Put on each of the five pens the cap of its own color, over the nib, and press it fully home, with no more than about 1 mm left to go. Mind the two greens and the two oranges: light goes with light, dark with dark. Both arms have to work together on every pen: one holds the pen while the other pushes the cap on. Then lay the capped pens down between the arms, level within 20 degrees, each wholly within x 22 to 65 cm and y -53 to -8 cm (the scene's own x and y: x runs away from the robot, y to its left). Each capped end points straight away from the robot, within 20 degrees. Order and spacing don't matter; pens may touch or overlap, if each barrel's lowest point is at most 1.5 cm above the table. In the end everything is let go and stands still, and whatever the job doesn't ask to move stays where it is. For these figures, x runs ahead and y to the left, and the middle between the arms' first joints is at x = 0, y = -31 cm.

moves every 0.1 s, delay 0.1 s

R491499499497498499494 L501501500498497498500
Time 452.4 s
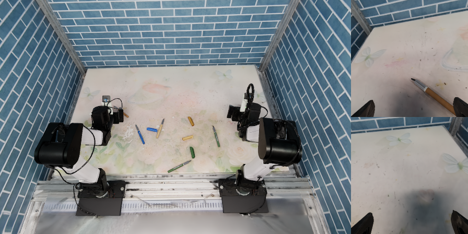C558 R579708397507546588600503491092 L411706395486543589598516508092

R482498497493497499494 L503502501495494496500
R461493494486493498481 L506503502491486492486
R445485494482490496484 L508500506488479489486
R435483493477489495475 L507500505485473486482
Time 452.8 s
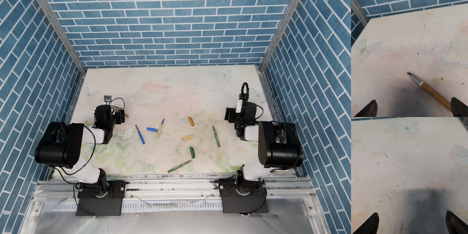C558 R568707396499556583600502500071 L415708396483551584598511513079

R435492486471490494482 L503505501482468484489
R436507479465492492477 L500514494478466484484
R438515474462492491486 L500522488474465484489
R442526472462492490493 L500524484472465485483
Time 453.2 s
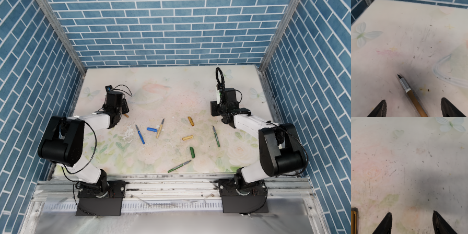C558 R541702396489574567598499518041 L420707401473567569592498538059

R446529470463492489500 L501521482473465486489
R453529471466493489500 L501519481474467487485
R456526474470493490500 L502517478474469488490
R469520478476495492500 L501515477478475490491
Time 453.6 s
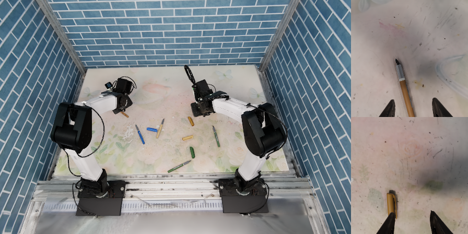C558 R521710391490592538595498530041 L422710403468584544576495565039

R479515480481496495500 L501512477481480492500
R492508483487499497500 L499510477486487496500
R498503487492500498500 L498507481489492498500
R500500490495500498500 L497505484492496500500
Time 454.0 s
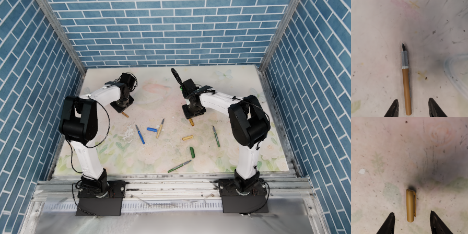C558 R516714387492596526595499533041 L424713400469591529565498576035

R499499493496500499500 L496503489494497501500
R498499494497499499500 L497501492495498501500
R498499495497499499500 L497501493496498502500
R498499497 L497501495497499501500
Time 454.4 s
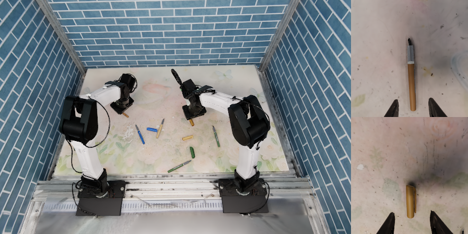C558 R516714386493597524594499533041 L423713398469591526564500577035

R499500498 L498501496
R500502498 L498501498
R500502498
hold
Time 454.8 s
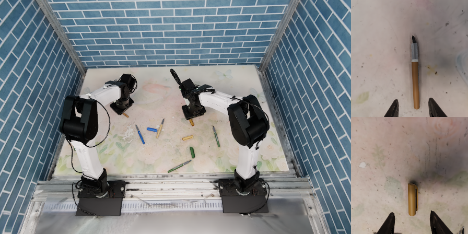C558 R516714386493597522594499533041 L423714397468592524563502577035

hold
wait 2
R501511501 L497509506500499501500
R502522502 L494519511500497501500
R503531502500500500492 L493527512501497501493
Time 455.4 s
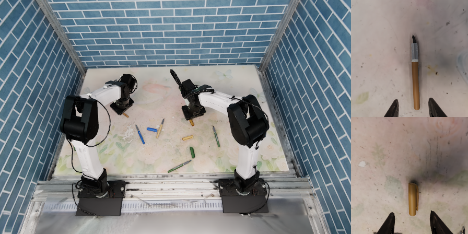C558 R516716386493597522594499533039 L423717398468592522563503578033

R504537500500500500492 L492529511502496501493
R504531501 L494522508503497500500
R502522503 L495519504502498500500
R501512505503500501500 L496514500
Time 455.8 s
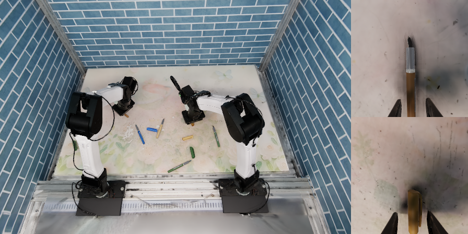C558 R516725385494598521594499533034 L422723401468592523561502579029

R501506504 L496510499
R503505502 L496507497
R505505500 L496506497
R505505499 L496506496
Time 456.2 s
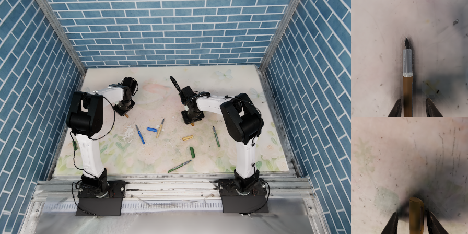C558 R515725386493597523594499533034 L422724402468592524561501579029

R506505499 L496506496
R505504499 L496505496
R503502501 L497503497
L498501499
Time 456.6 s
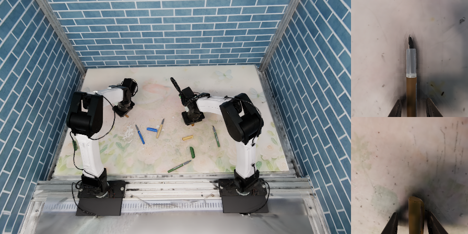C558 R516726386493597522594499533034 L421725401468592523561502579028

hold
hold
R502501500
R502501500
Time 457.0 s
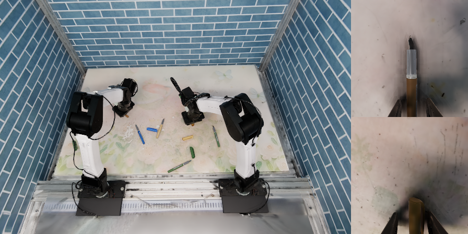C558 R516726386493597523594499534034 L421725401468592523561501579028

R502501500
hold
R502501499
R502501499
R502501499
R502501499500501500466 L500500499500500501472
R502500499500501500466 L500500499500500501472
R502501498499501499485 L500500499500500500490
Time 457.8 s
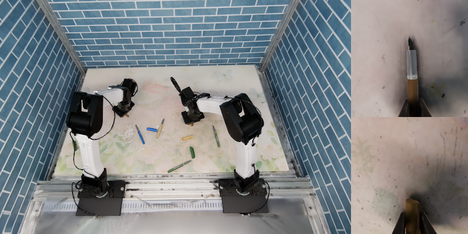C558 R515726386492597524594499534016 L421725401467591523561502580010

R503500497498501499485 L501500499499500500491
R503500497498500499485 L501500499499500500491
R502500497 L501500499500500500491
R502491498499504503490 L502492501500505498491
R501481500500507506490 L502484502500509497491
R500465503502512511490 L505468502500518493491
R496450507505515516490 L509452503501526489491
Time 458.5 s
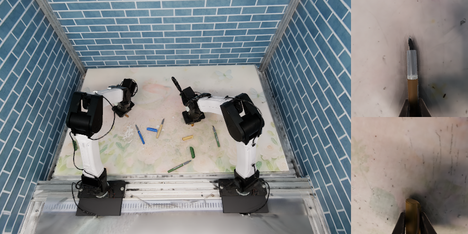C558 R518726386493597522596501529016 L420725400469592522564503577010

R491449511507515519490 L521447503502532485491
R488456513508515520490 L533451501504537483491
R489468512508518524490 L546467494502540483491
R488474513510522528490 L554478488501542483491
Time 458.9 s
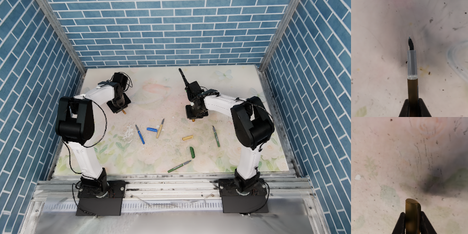C558 R518716387484595528598513513016 L425713399488595529583493556010

R486471518513526532490 L559482486502542482491
R483463526516528535490 L564481485503543481491
R480458533519529537490 L566477487505543480491
R481456535520529538490 L565474488506542479491
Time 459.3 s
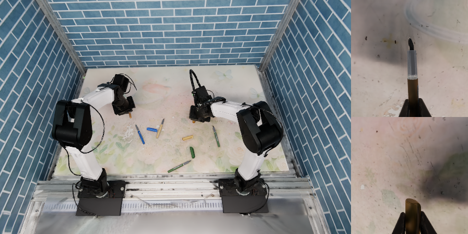C558 R520716388472587541591537484016 L441712392515596523596480520010

R481456536520529538490 L565474486506542479491
R482454537521529538490 L565474484506542479491
R483451537522530538490 L565473483506543478491
R485449537523531538490 L565472484506543478491
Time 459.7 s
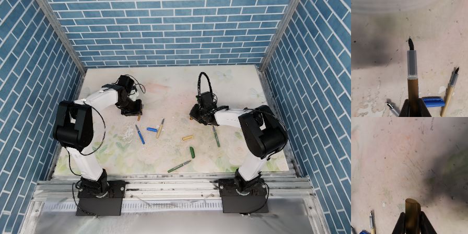C558 R519715391466576556573558465016 L454711386535593514594466490010

R485448534523531537490 L565472485506542477491
R484448531523530536490 L566475485505542477491
R480451526521524531490 L563478482503541478491
R480457522519519526490 L560478482503539478491
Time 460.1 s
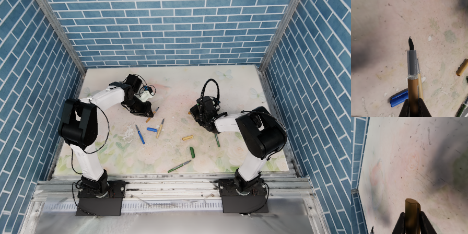C558 R517710397468558575541580456016 L472707381553585495574451454010

R478466514515512518490 L549478485503532480491
R475473506512507513490 L539478487503526482491
R479475505511504509490 L527480492503517485491
R485476507510503508490 L520481496503511488491
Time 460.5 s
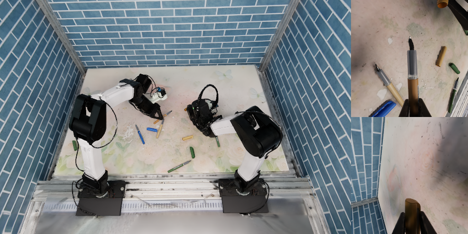C558 R513708397470552580532585457016 L480706378558580483559445441010

R491477509509502507490 L516483498503507490491
R492478509508501506490 L515483500502506491491
R491479508508501505490 L515484501502505491491
R491479508508501505490 L515484501503505491491
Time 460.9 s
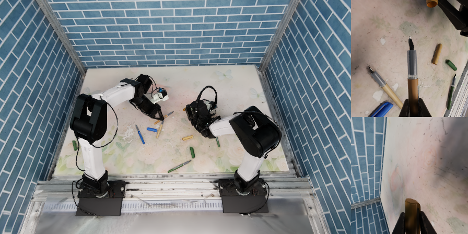C558 R513707397470550581530586458016 L481705377559579482557444439010

R491480507507500505490 L513486501502504492491
R492483506506499504490 L509491501501503494491
R494487505504500503490 L506493502501502496491
R495490504503500502490 L503497501
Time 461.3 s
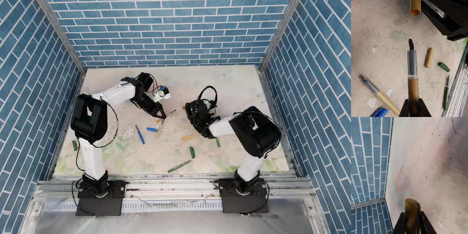C558 R512704398469545584527588462016 L484701378564575481550442436010

R496493503
R498495502 L499502500
R500498501 L499502500
hold
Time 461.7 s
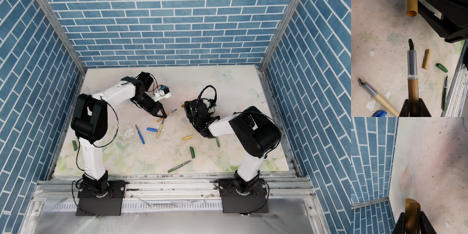C558 R511702399469544584526589463016 L484702378564575481550441436010

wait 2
R495500498
R491501496
R489501494
R490504493
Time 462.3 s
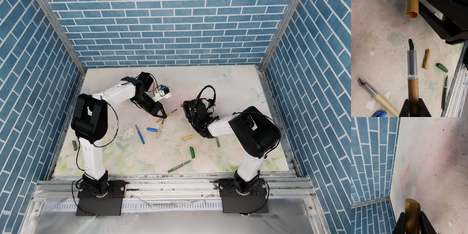C558 R507701398468542585526590465016 L484702377564575481550441436010

R496506495
R500506497
R502507499
R502507499
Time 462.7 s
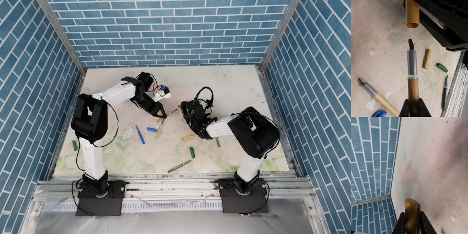C558 R507701397468542585525590465016 L484702377564575481550441436010

R502507499
R501507499
R501507499
R501506499
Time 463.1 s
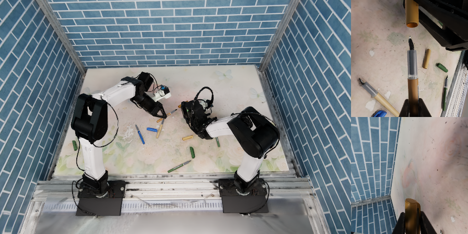C558 R507702397468543585526590464016 L484702377564575481550441436010

R501504499
hold
hold
hold
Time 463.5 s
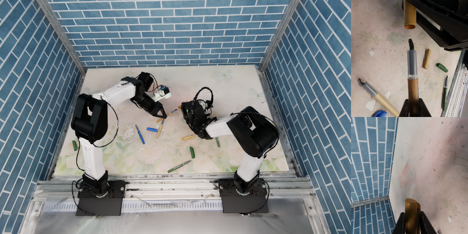C558 R507702397469544584526589463016 L484702377564575481550441436010

hold
R497500498500499500490
R494500496
R492500495500498500490
R491500494500497500490
R492500495
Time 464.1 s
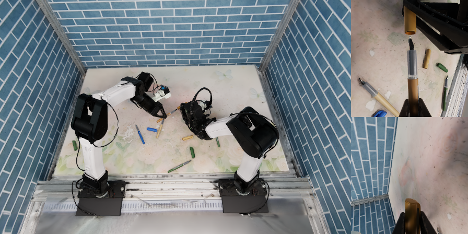C558 R505703396467544584527589464016 L484702378564575481550441436010

R492500495500497500490
R489500491500499500490
R486499489
R483499485500502500490
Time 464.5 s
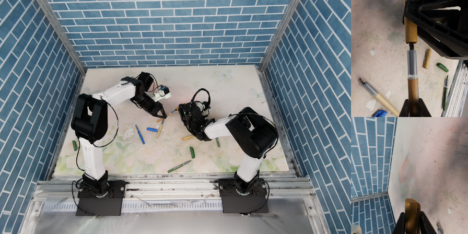C558 R502703393466544583527589464016 L484702377563575481550441436010

R483499485500504500490
R485498487501504500490
R488499489501503499490
R492498492501503499490
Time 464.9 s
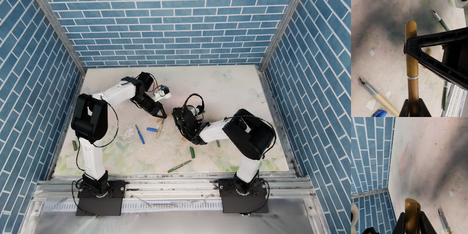C558 R496703389467544584526589463016 L484702377563575480549442436010

R489498491
R490498493 L501499502
R490498494 L502499503
R490497495 L502499504
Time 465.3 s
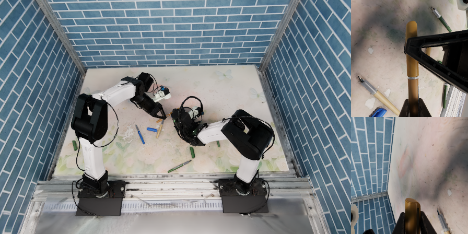C558 R496703388471544585526589463016 L483702377563575479549441436010

R490497495 L502499504
R490497495500497501490 L502499504
R490497495501497501490 L502499504
R491497495501497501490 L502499503
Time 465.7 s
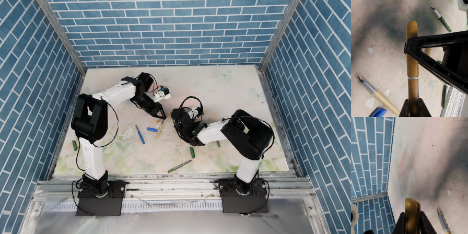C558 R496703388472544585526589462016 L483702377563575479550441436010

R491497495501497501490 L502499503
R492498496500496501490 L502499504
R493498497500497501490 L501500504
R493498497500497501490 L501500503
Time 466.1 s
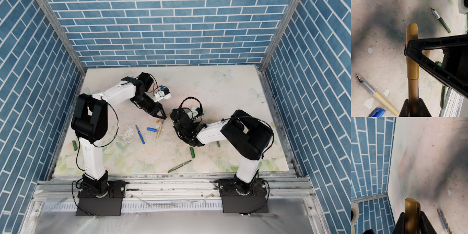C558 R496703387473544586526589463016 L484702376563575479550440437010

R493498497500497501490 L501500503
R493498497500497501490 L501500503
R494498497500497501490 L501500503
R494498497500497501490 L501500504
R494498497500497501490 L500500503
R494498497500497501490 L500500504
R494498497500497501490 L501500503
R493498497500497501490 L501500503
R500498502500497501490 L501500503503500499509
R506499507500497501490 L500500504
R506498507500497501490 L501500503503500499533
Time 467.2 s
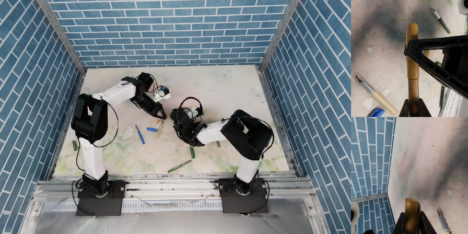C558 R495703387471544585527589463016 L484702377564574481551440439017

R505498505500497501490 L501500503504501499532
R508499506 L498501497502503500518
R513499507 L494503490498503502500
R515499508501504499490 L493503488497503503500
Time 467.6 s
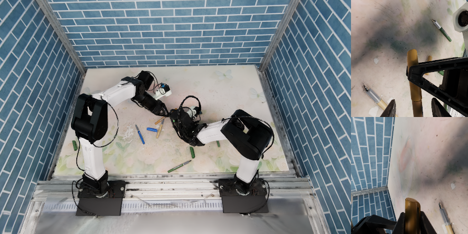C558 R492703387465544583528589464016 L485701380566574485550442436042

R516499509501505499490 L494503488497503503500
R516500508501505499490 L489494492497502502500
R514500506501504500490 L483485497
R512502505499500496490 L478477500
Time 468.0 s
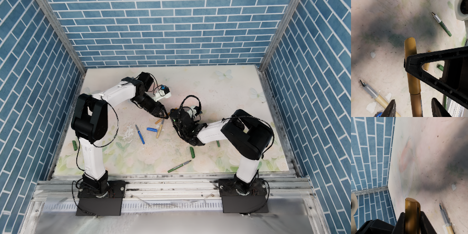C558 R494703388467544583527589464016 L482702377563575480551440438042

R507504502497496492490 L474470504
R503506501492489484490 L478473502503495502500
R500509500488482477490 L482479498504490504500
R497510501485477472490 L483490492505480509500
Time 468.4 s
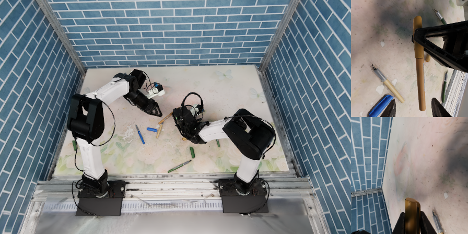C558 R496704390467551579539584462016 L475697378563576484554442439042

R497513498483474469490 L481502490504471514500
R499520493481472466490 L480510493506464517496
R502527489479471464490 L482511499508461517500
R505536488477471462490 L481512503509458517495
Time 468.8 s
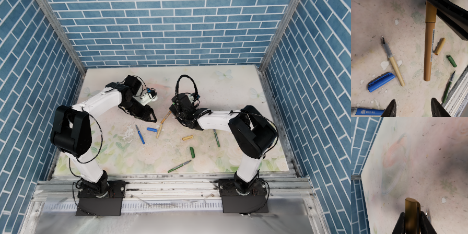C558 R494701394466567566567566467016 L468700369550586499577455455039

R508541485475472460490 L479512506510457517500
R510539484475472460490 L478512507511456517500
R512535482475472461490 L476512506511455517500
R514532482476473462490 L475511505511454517500
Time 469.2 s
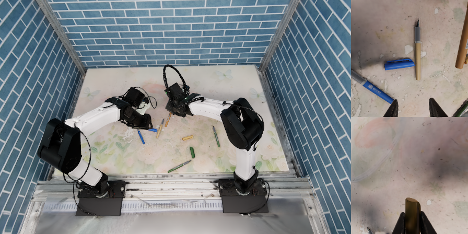C558 R492708395478586547592534480016 L462707364528594518595475483036

R517531481476475462490 L473510503512454518500
R519531479480481470490 L472509502512454517500
R520529479484487477490 L471509500512455517500
R521534479488493483490 L474507501511462514500
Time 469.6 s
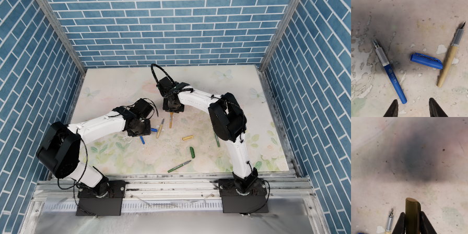C558 R493714394493595531600509497016 L456711362501595531598493518036

R515537486491497488490 L476508500508469513500
R511537490493499491490 L481506500506479509500
R511537490494500493490 L485503501504486507500
R510529490495501493490 L490501502504491505500
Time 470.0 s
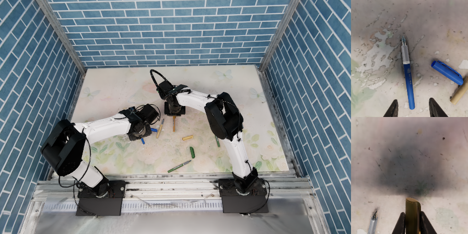C558 R494720393497596527600503501016 L452713361487593534592499538036

R509522491496501494490 L492501502503494504500
R508516492496501495490 L494501502502495504500
R509515492496501494490 L494502501501496504500
R510515490495501494490 L495502501501497504500
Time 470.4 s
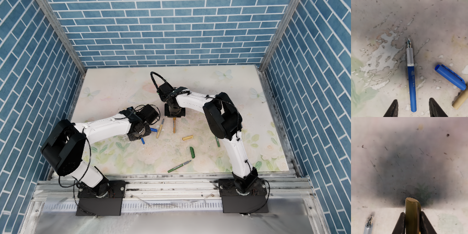C558 R494722393496596528600503501016 L451713361483592535591501542036

R510515489495501494490 L497500501
R510514490495501494490
R509511491495501495490
R506506494497501497490
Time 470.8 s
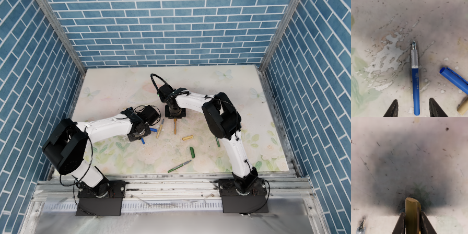C558 R496725392500597525600499501016 L450713362481591536590502544036

R503502496 L502499501
R502500498 L502499501
R502500498 L502499501
R502500498 L502499501
R501500498 L502499501
R501500498 L502499501
R501500498
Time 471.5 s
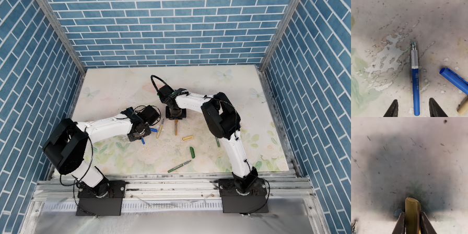C558 R497726392501597525600499500016 L450713362481591536590502543036

R501500498
R501500498
R501500498
R501500498
R501500498499500500507
hold
R500500498499500500518
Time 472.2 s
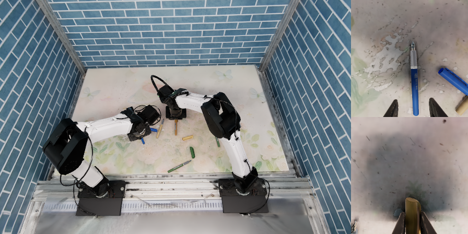C558 R497726392501597524600499500016 L451713362481591536590502543036

R500499499500500500517
R498498501501500501511
R495498502
R494491503
